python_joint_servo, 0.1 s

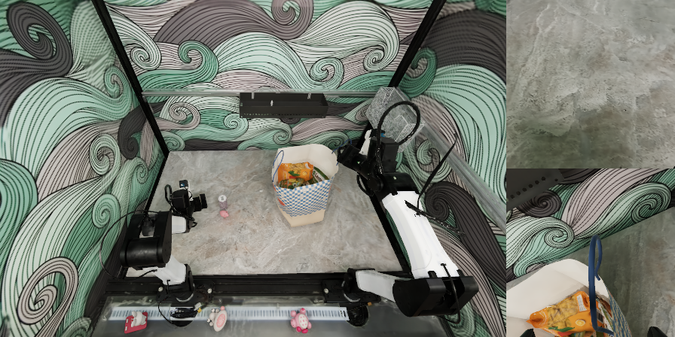R joints 2 70 76 -34 1 27, 374 -290 359, 89 2 -45, -18 -90 -39, 69. L joints 6 90 25 31 -1 -4, 375 341 65, 83 9 -55, 15 -99 6, 95. Camera -153 60 887, 65 0 -76, 0 -100 0
right.servo_j([0.029, 1.216, 1.330, -0.589, 0.012, 0.464])
right.gripper.move(0.069)
left.servo_j([0.111, 1.564, 0.430, 0.545, -0.014, -0.077])
left.gripper.move(0.095)

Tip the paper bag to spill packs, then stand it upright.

right.servo_j([0.053, 1.305, 1.408, -0.522, 0.144, 0.409])
right.gripper.move(0.056)
